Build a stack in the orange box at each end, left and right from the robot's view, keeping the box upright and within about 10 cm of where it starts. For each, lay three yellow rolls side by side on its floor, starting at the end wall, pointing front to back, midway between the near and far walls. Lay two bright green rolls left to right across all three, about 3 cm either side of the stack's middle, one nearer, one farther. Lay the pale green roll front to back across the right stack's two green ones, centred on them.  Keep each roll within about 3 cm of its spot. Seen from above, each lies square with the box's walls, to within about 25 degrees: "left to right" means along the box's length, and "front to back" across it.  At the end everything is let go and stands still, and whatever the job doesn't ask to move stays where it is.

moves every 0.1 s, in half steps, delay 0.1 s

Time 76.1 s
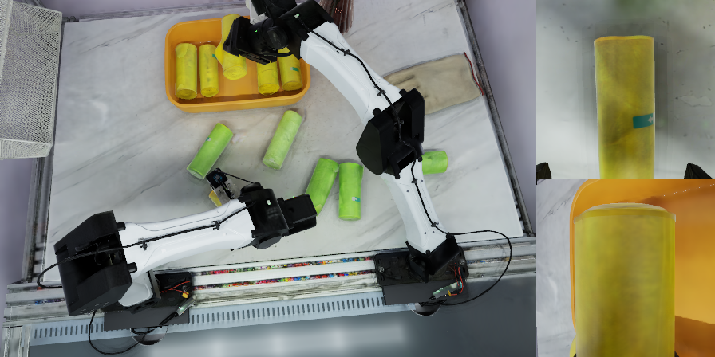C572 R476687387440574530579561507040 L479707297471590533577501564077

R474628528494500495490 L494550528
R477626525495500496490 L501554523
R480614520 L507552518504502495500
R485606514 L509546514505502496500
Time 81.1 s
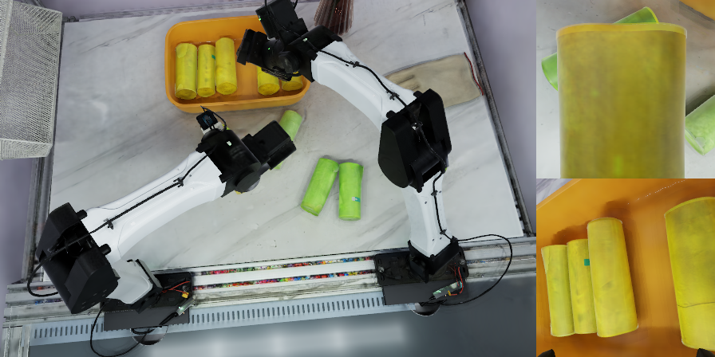C572 R492694383458578546585551489077 L476692323481589541586495551041

R580484459503522480500 L522502578500526497490
R581486460503524480500 L526502579499526494490
R582488459501524478500 L530502581500526493490
R585490458501524478500 L531502582502526491490
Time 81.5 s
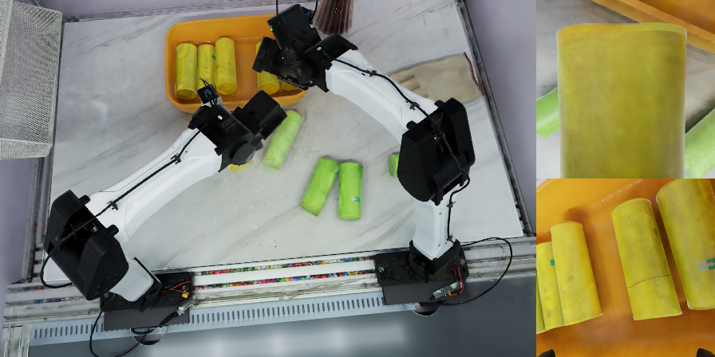C572 R504694376473582550588542479077 L476691336484589542590496543041

R585492458499524477500 L531504582500524490490
R586494457499524477500 L532504585501524488490
R589494456499524477500 L533504586501524488490
R592496456498524476500 L533504586503526490490
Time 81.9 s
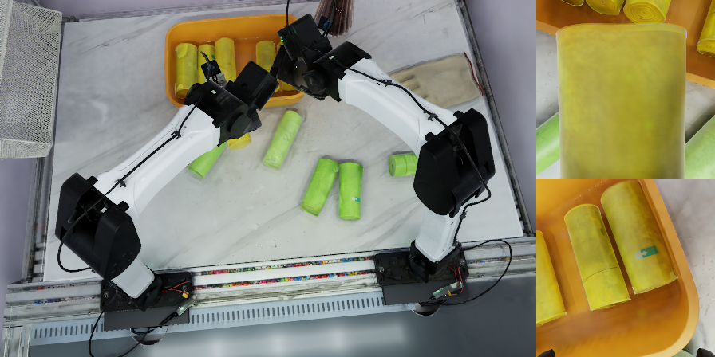C572 R514693371484585551589534471077 L476691347488590543593495536041

R594494457498524476500 L533504586503526490490
R594496457496524475500 L533504586504526488490
R596498454496524475500 L532504588504526488490
R599500453495526474500 L532504588504526488490
